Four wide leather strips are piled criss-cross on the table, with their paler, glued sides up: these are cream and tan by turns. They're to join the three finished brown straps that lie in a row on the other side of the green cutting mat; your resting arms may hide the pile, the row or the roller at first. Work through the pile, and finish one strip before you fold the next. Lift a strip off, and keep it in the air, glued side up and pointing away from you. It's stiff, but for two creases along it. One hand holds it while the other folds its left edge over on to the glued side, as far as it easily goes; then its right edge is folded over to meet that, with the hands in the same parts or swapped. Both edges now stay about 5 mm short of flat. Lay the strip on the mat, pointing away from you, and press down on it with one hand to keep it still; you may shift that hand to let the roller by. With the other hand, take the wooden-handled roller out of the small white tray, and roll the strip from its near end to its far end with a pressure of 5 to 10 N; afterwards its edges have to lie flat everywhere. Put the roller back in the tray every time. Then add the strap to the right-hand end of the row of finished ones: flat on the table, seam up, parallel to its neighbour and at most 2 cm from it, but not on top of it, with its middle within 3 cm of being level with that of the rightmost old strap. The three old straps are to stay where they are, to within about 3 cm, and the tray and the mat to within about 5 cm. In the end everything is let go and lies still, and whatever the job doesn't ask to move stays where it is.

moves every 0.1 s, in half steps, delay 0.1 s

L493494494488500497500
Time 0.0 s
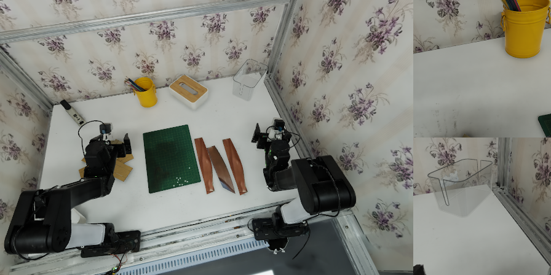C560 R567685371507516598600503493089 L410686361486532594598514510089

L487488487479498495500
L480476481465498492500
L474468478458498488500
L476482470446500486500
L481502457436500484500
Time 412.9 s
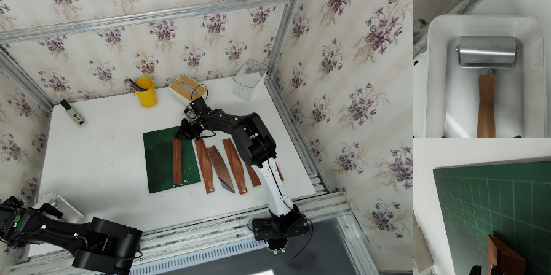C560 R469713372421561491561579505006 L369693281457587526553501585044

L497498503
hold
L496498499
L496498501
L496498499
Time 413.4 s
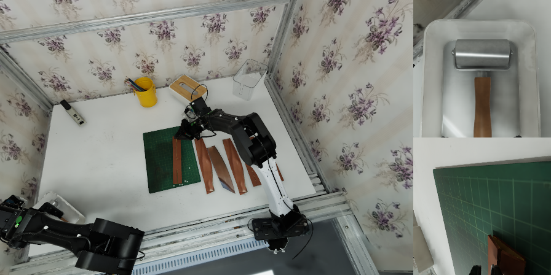C560 R469713372421561491561579505006 L369693281457586527554500584044

L496498499
hold
hold
hold
R503506497
R506516491
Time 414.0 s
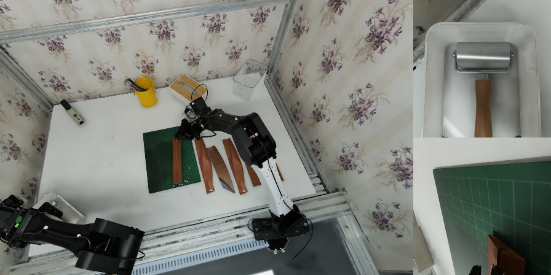C560 R469713372421561492561579505006 L368693281456586527554500584044

R508524490
R508524494
R507526495
R509526496
R511532496
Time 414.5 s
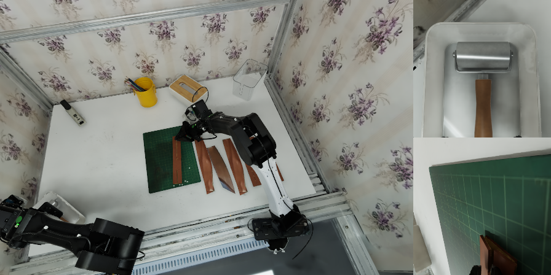C560 R469715371420559492559580507006 L368693281456586527554500584044

R513538497495502495500
R515538495495502495500
R513538495493502494500
R514538493493500494500
R514538493494502492500
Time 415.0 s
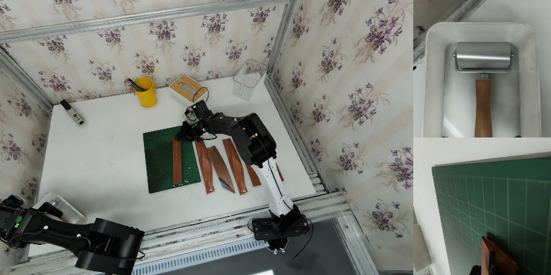C560 R469715371419559492558581508006 L368693281456586527553500585044

R512540492494500492500
R512540492494500492500
R512538492494500492500
R512536492494502492500
R512532492494502492500
R512532492494502490500
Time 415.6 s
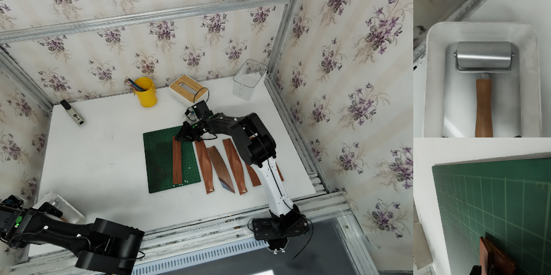C560 R469715371418557491557582508006 L368693281456586527553500585044

R512532492494502490500
R512532492494502490500
R512530492494502490500
R512530492494502490500 L492512506503502505500
R512530492494502490500 L485522513508502512500
R512530492494502490500 L472538523512500519500
R512528492494502490500 L464542531517500526500
R512528492494502490500 L457536535518502529500
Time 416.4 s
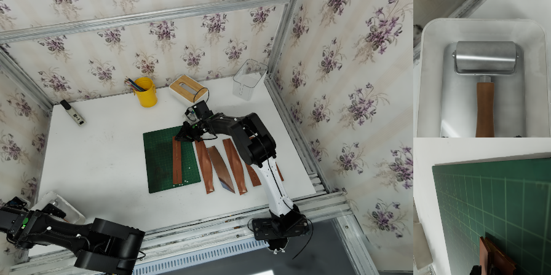C560 R469715371418557491557582508006 L367700282453583528552501585044

R512528492494502490500 L451528534518502531500
R512528492494502490500 L454518531517502526500
R512528492494502490500 L461518526514502520500
R512528492494502490500 L468516524511504517500
R512526492494502490500 L473514521509504514500
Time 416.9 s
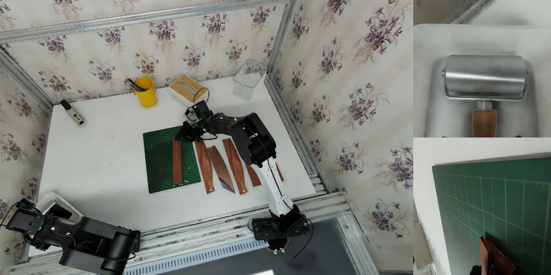C560 R469715371418557491557582508006 L362708285445577532552501586044

R512526492494502490500 L480506518508504512500
R512526492494502490500 L484502515506504510500
R512526492494502490500 L487502513506504510500
R512526492494502490500 L495506513505504505500
R512524492494502490500 L500512510503504503500
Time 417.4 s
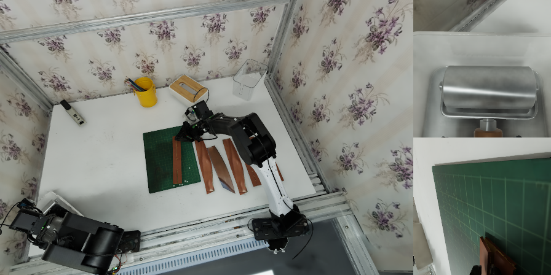C560 R469715371418557491557582508006 L360712286443575533552501586044

R512524492494502490500 L500510510503504503500
R512524492494502490500 L498508510503504503500
R512524492494502490500 L500512508
R512524492494502490500 L500512508503504503500
R512524492494502490500 L500510508
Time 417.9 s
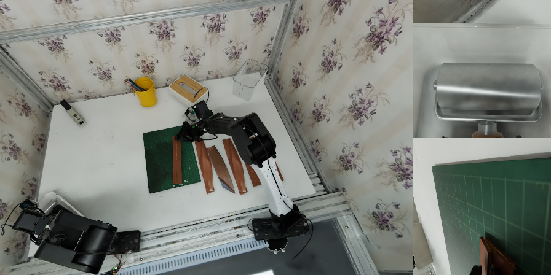C560 R469715371418557491557582508006 L360714286443575534552501585044

R512522492494502490500 L500504508503504503500
R512522492494502490500 L498498508503504505500
R512522492494502490500 L500500508503504503500
R512522492494502490500 L503502507
R512522492494502490500 L503502507
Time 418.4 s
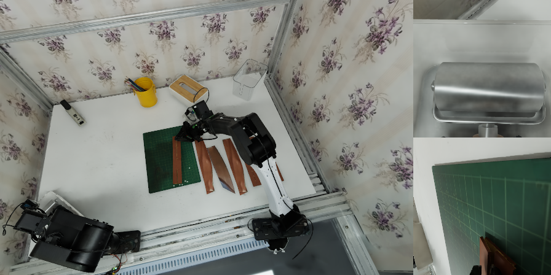C560 R469715371418557491557582508006 L359714287442574534552501585044

R512520492494502490500 L503502507
R512520492494502490500 L503500505
R512520492494502490500
R512520492494502490500
R512518494494502490500 L502500502500500500460
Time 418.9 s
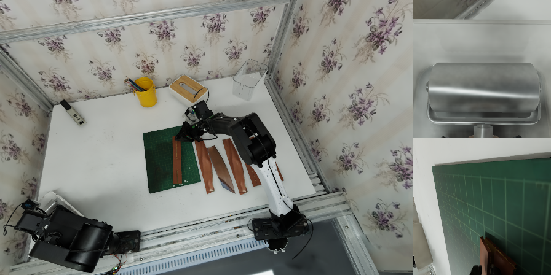C560 R469715371418557491557582508006 L360715287443574536553500585044

R512518494496502491500 L500500500500500500460
R512516494496502491500 L500500500500500502477
R510516494496502491500 L500500498500500502478
R512516494496502491500 L500500498500498500478
R512516494496502491500 L500500498500498500478
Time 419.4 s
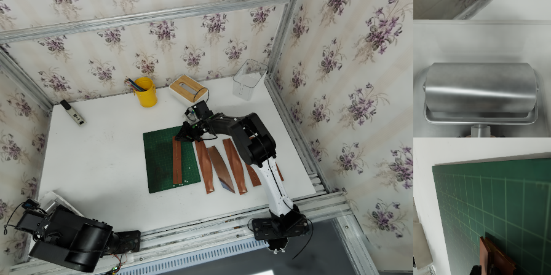C560 R469715371418557491557582508006 L360715288443573536553500585022

R512516494496502491500
R512514494496502491500
R512514494496502491500
R512514494496502491500
R510514494496502491500
R512512494496502491500
R512512494494502490500
R512512494494502490500
R510512494494502490500 L494484501
R510510494495502493500 L489468502
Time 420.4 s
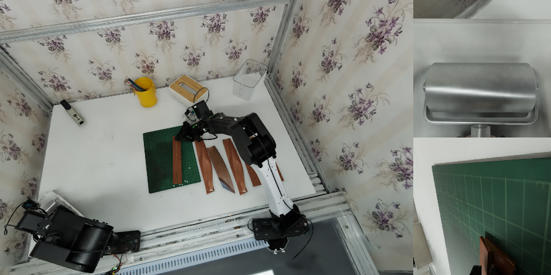C560 R469715371419557491557582508006 L360715288443574536553500585022

R509510496495502493500 L485444505
R509510496495502493500 L474420508
R509510496495502493500 L469392511503502507490
R509510496497502493500 L469374511504502509490
R509508496497502493500 L477370509504502509490
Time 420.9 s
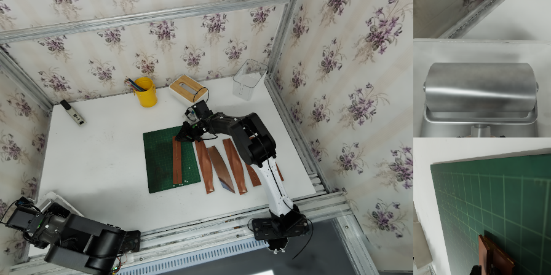C560 R469715371419558491557582507006 L359704287444576534552500585022

R507508495497502493500 L486374507503502507490
R507508495497502493500 L508390528498508500490
R509508498497504493500 L525402553497514495490
R509506498497504493500 L551428591492522490490
R509506498497504493500 L567450611489524487490
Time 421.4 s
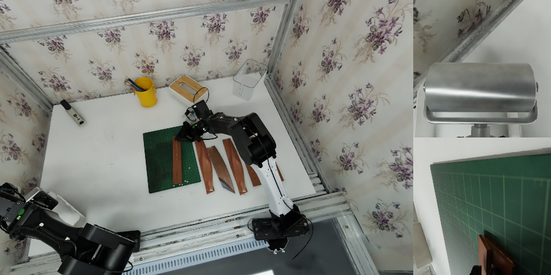C560 R469715371419558491557582507006 L363686296449578537560501580022

R509506498497504493500 L582468619485524484490
R509506498497504493500 L587474614484518482490
R509504498497504493500 L592472601481514485490
R509504498497504493500 L597468596482512488490
R511504498497504493500 L609472582480512487490
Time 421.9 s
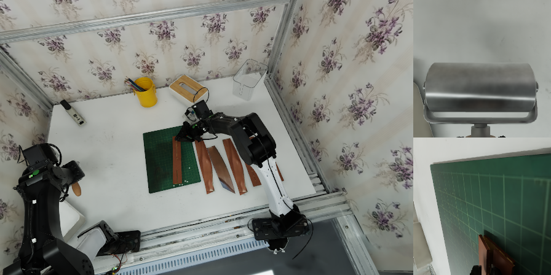C560 R469715371419558491557582507006 L387685321474590534580501559022

R509504498497504493500 L620478570478512487490
R509502498497504493500 L630486552476514487490
R509502498497504493500 L637490539476514487490
R509502498497504493500 L641494519474516488490
R509502498497504493500 L644498506474516488490
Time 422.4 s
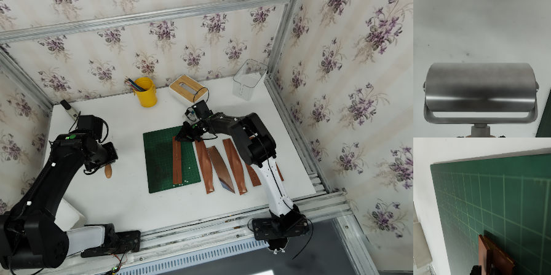C560 R469715371419558491557582507006 L417686332488597522591501542022

R509502498497504493500 L646500490472518488490
R511502498497504493500 L647500476470518489490
R509502498497504493500 L640498460469516491490
R509502498497504493500 L637498449469516491490
R509502498497504493500 L627496436469516493490
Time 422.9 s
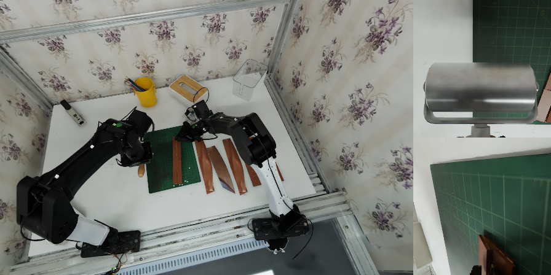C560 R469715371419558491557582507006 L449688329498600507597501523022

R511502498497504493500 L621496427466516495490
R509502498497504493500 L606502428470514495490
R509502498497504493500 L593508433470514497490
R509502498497504493500 L558522452478506499490
R509502498497504493500 L531534470483502502490
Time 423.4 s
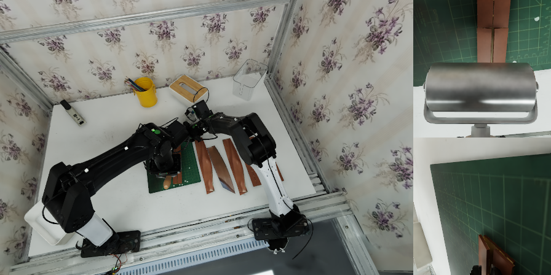C560 R469715371419558491557582507006 L472692317501600491600499508022

R509502498497504493500 L510540484489498502490
R509502498497504493500 L498548489491496502490
R509502498497504493500 L494550492493496503490
R511502498497504493500 L495546495493498503490
R509502498497504493500 L498530498
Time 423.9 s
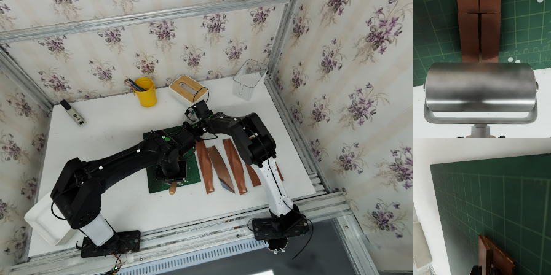C560 R469715371419558491557582507006 L473700315501599489600500509022

R509502498497504493500 L500516500
R509502498497504493500 L498506498
R509502498497504493500 L495502495493498503490
R511502498497504493500 L492502492493498505490
R509502498497504493500 L492502490493498505490
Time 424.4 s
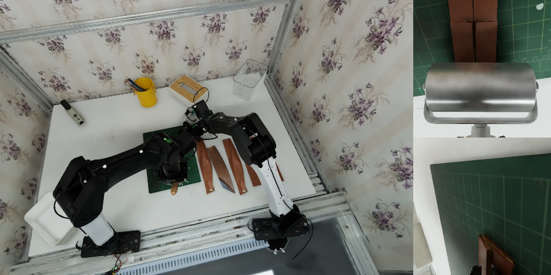C560 R469715371419558491557582507006 L474702316502599490600499509022

R509502498497504493500 L492500490493500505490
R509502498497504493500 L492500492493500505490
R511502498497504493500 L493498494
R511502498497504493500 L498496498
R509502498497504493500 L502494502
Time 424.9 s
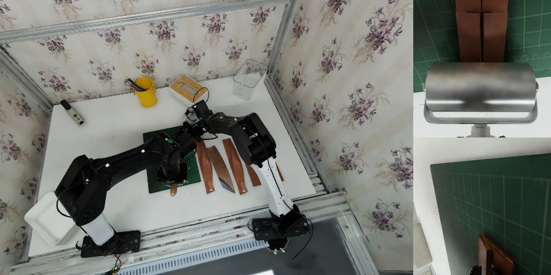C560 R469715371419558491557581507006 L473703314499599486600502509022

R509502498497504493500 L503494505
R509502498497504493500 L503496505
R509502498497504493500
R509502498497504493500
R509502498497504493500
R509502498497504493500 L500510500
R509502498497504493500 L500524500502498500490
R511502498497504493500 L500534498
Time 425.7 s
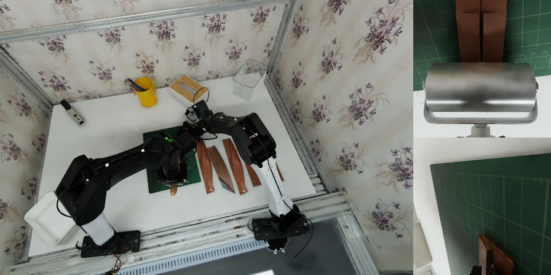C560 R469715371419558491557581507006 L473703315500599486600501509022

R509502498497504493500 L499544494
R509502498497504493500 L498542491
R509502498497504493500 L498538489
R511502498497504493500 L498536491
R509502498497504493500 L496536491
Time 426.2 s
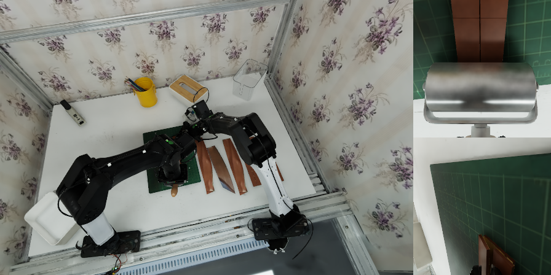C560 R469715371419558491557581507006 L474705315501599487599501510022

R509502498497504493500 L496534491
R509502498497504493500 L496532491
R509502498497504493500 L495530505
R509502498497504493500 L494530519
R509502498497504493500 L493530533
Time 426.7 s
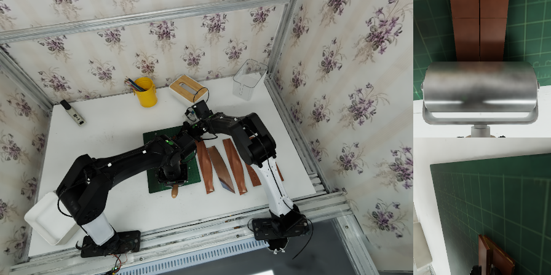C560 R469715371419558491558581507006 L474706316501599488599500511022

R509502498497504493500 L493530541502502502490
R509502498497504493500 L490530543
R509502498497504493500 L491530539
R509502498497504493500 L493530539501504504490
R509502498497504493500 L493532539
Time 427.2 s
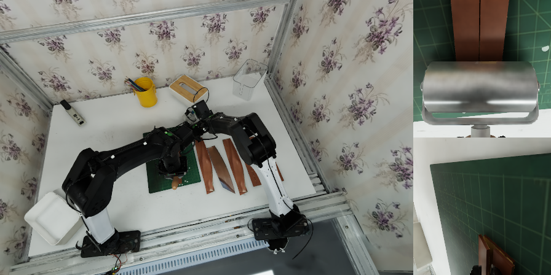C560 R469715371419558491558581507006 L473706325502599489599500512022

R509502498497504493500 L491532539
R509502498497504493500 L489532539499504504490
R511502498497504493500 L489532539499506504490
R509502498497504493500 L490532537499506504490
R509502498497504493500 L490532535499506504490
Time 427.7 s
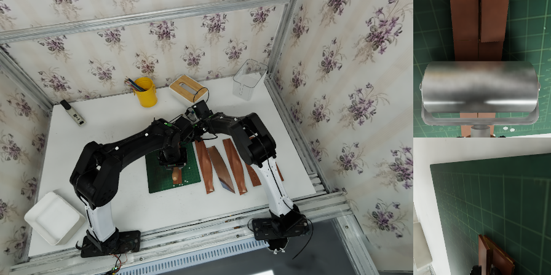C560 R469715371419558491558581507006 L472706335502600492599499512022

R509502498497504493500 L490534535497504503490
R509502498497504493500 L490534535497504503490
R509502498497504493500 L491536541
R509502498497504493500 L491536531
R509502498497504493500 L492534527
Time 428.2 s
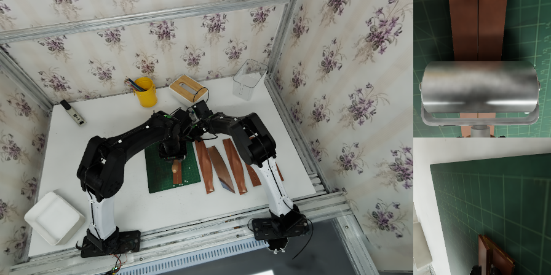C560 R469715371419558491558581507006 L471706343502600493599499512022

R509502498497504493500 L492536519499504506490
R511502498497504493500 L494536519497504505490
R509502498497504493500 L493536513497504505490
R509502498497504493500 L492536508495504505490
R509502498497504493500 L493538505495504505490
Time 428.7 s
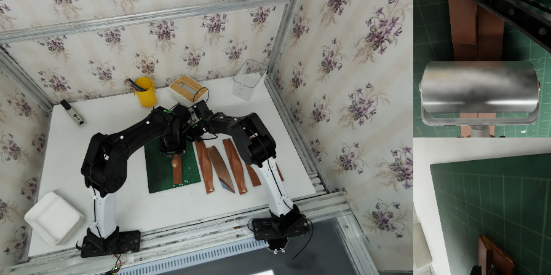C560 R469715371419558491558581507006 L471707347501600495599499511022

R509502498497504493500 L492538508495502505490
R509502498497504493500 L492538510495502503490
R509502498497504493500 L492538510495502503490
R509502498497504493500 L493538503495502505490
R509502498497504493500 L495540497493502505490
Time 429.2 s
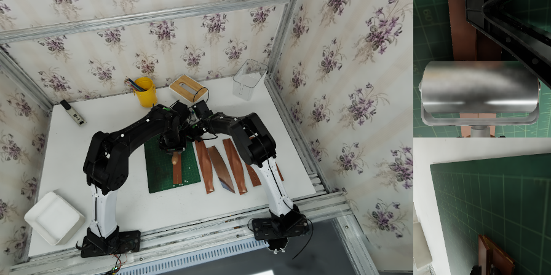C560 R469715371419558491558581507006 L471707351502600496599499511022

R509502498497504493500 L495540493493502505490
R509502498497504493500 L495540493493502505490
R509502498497504493500 L495540493493502505490
R509502498497504493500 L495540493493502505490
R509502498497504493500 L495538493495502505490
R509502498497504493500 L495536493495502505490
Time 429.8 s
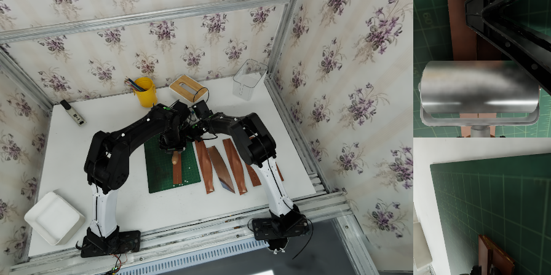C560 R469715371419558491558581507006 L471707351501600495599499511022

R509502498497504493500 L500500500500500500490
R508502500497504493500
R509502498497504493500
R509502498497504493500
R509502498497504493500
R509502498497504493500
R509502498497504495500
R509502498497504495500
R509502498497504493500
R509502498497504493500
R509502498497504493500
R509502498497504493500
R509486498497504493500
R511472498497504493500
R520446500497506493500
R530420503499508496500
R558396507502514498500
R583376514507518504500
R595374495512524509500
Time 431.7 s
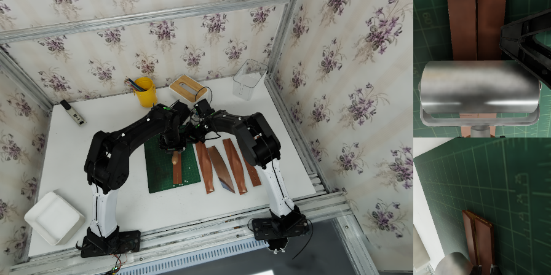C560 R479712368426566490567574496006 L471707351501600495599499511022

R592382472516524512500
R555404430518524512500
R515418413520524513500
R482426406521526515500
R465424408523526515500
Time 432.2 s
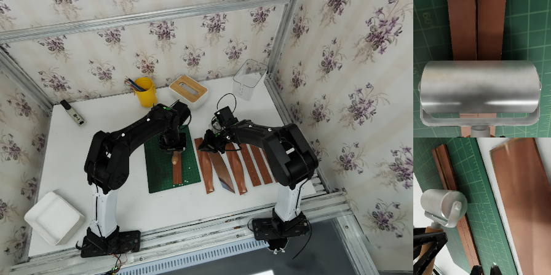C560 R496705347430572500571569485006 L471707351501600495599499511022

R450426421524528520500
R437428435524528522500
R416438454521524523500
R399444467517520524500
R399452492515516526500
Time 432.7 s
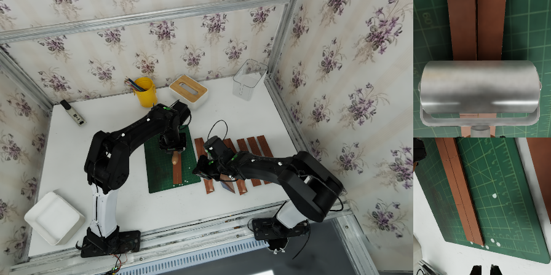C560 R488705325433574509572567484006 L471707351501600495599499511022

R407462504513514525500
R418466518511512525500
R419456525512510529500
R426440528513506532500
R437432525513504532500
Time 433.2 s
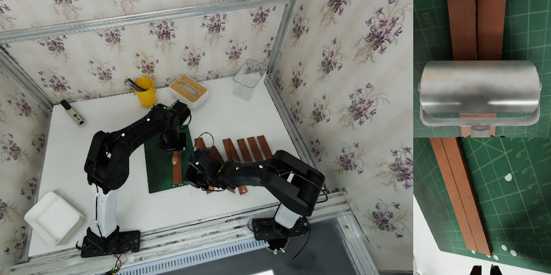C560 R481712322436575513573566480006 L471707351501600495599499511022

R447426525513502532500
R450428522512502529500
R453430518510500529500
R453432518510500527500
R458436515510498527500
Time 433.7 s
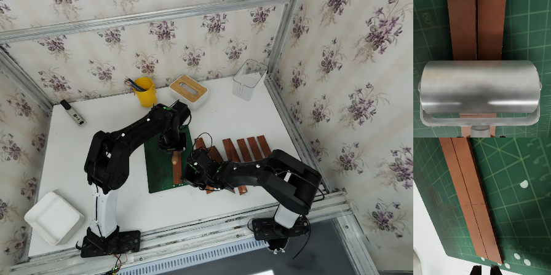C560 R478709324433572516570569480006 L471707351501600495599499511022

R467446509507498522500
R479460503505498515500
R487474501504498509500
R494488501
hold
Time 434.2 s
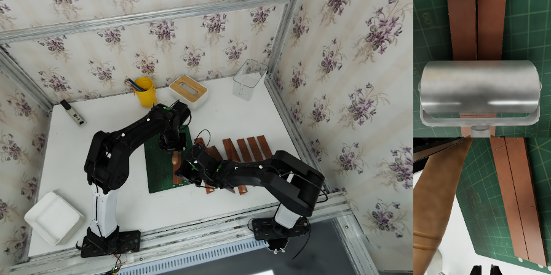C560 R474702326426565519563576483006 L471707351501600495599499511022

hold
R502504498
R502504498
hold
R502504498
R502504498
R502504498
hold
hold
R502504498
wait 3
R502514498
R504530499
R504544499
R506560499
R509564498
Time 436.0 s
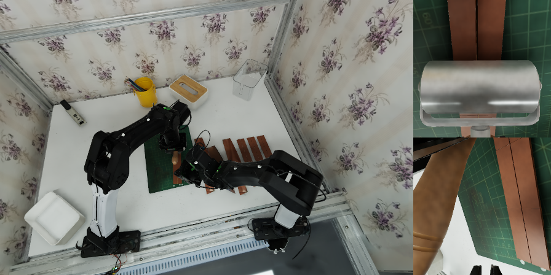C560 R474706325426565518563576484006 L471707351501600495599499511022

R508554500
R507542504
R505536505
R507536504
R508536502
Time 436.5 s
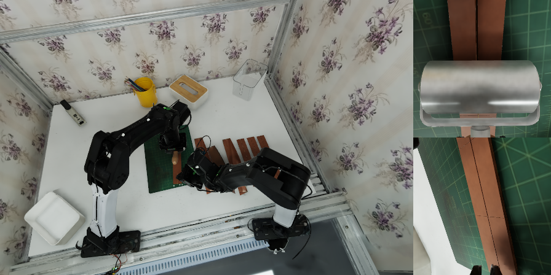C560 R475713325426565518563576484006 L471707351501600495599499511022

R508536502
R508536502
R507536504
R512540503
R515540499497502495500
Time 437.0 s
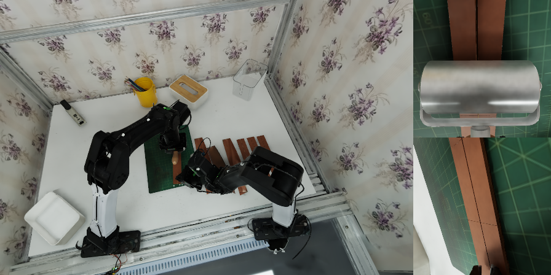C560 R473715325424562518561578486006 L471707351501600495599499511022

R519540498495502493500
R523540497494502490500
R523542497494504490500
R523542497492504490500
R523542497492504490500
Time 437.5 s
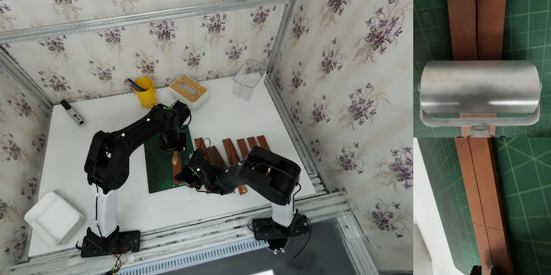C560 R472715325422560519559580487006 L471707351501600495599499511022

R526542495492504488500
R526542494493504486500
R528540494491504486500
R526540494491504484500
R526540494491504484500
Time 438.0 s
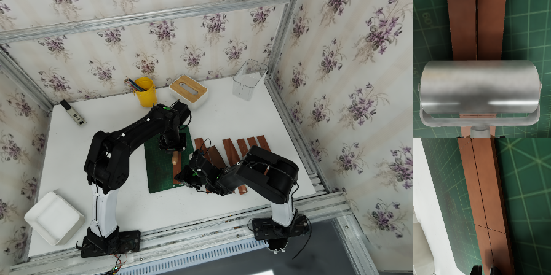C560 R472715326421559518558581488006 L471707351501600495599499511022

R526538494491504484500
R526534495493504486500
R524534495493504486500 L500502500
R524532495493504486500 L500504500
R524532495493504486500 L500506500
R524532495493504486500 L500506500
R524530495493504486500 L496506516
R524530495493504486500 L493506529498500502490
R524530495493504486500 L492506545
R524528495493504486500 L491508551498502502490
R524528495493504486500 L488506542495502503490
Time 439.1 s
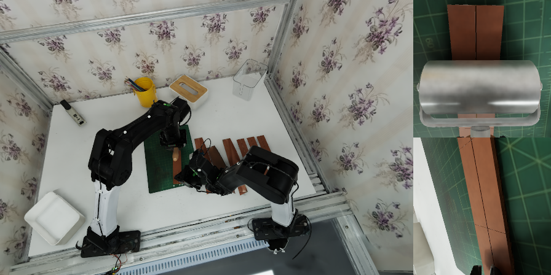C560 R472715326421559518558581488006 L470708358502600497599499512022

R524528495493504486500 L490504524491504504490
R524526495493504486500 L489502512489504504490
R524526495493504486500 L490502498489504504490
R524526495493504486500 L491502494489504504490
R524524495493504486500 L489502493489502504490
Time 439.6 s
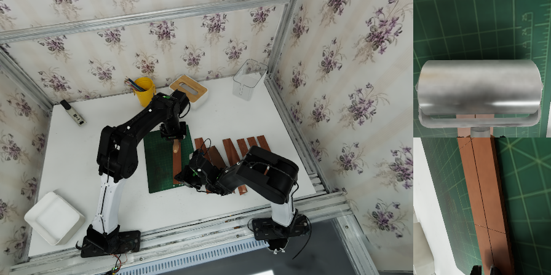C560 R472715326421559518558581488006 L470708365501600498599499511022

R524524495493504486500 L490504498489502504490
R524522495493504486500 L490504500491502504490
R524522495493504486500 L488504499491502504490
R524522495493504486500 L489504493489502504490
R524520495493504486500 L489502483488502506490
